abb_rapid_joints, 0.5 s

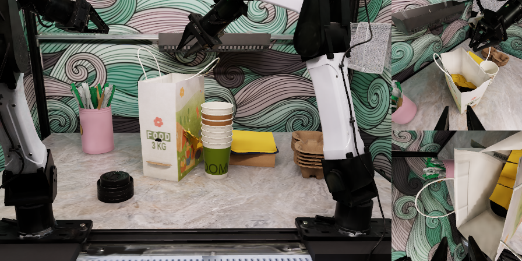R joints 34 110 124 -59 -23 69, 373 24 345, 33 69 -65, -27 -59 -76, 26. L joints 10 64 83 -56 51 30, 278 220 401, 63 -68 -38, -73 -68 1, 22. Camera -586 6 403, 96 -1 -28, -1 -100 0
T_ROB_R: MoveAbsJ [33.6,110.2,124.4,-59.1,-23.2,68.8], vmax, fine, tool0;
T_ROB_R: g_MoveTo 25.6;
T_ROB_L: MoveAbsJ [10.3,64.3,83.5,-56.3,50.9,30.3], vmax, fine, tool0;
T_ROB_L: g_MoveTo 22.1;

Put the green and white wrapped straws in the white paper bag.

T_ROB_R: MoveAbsJ [23.1,91.9,115.7,-61.9,-36.0,66.7], vmax, fine, tool0;
T_ROB_L: g_MoveTo 22.2;
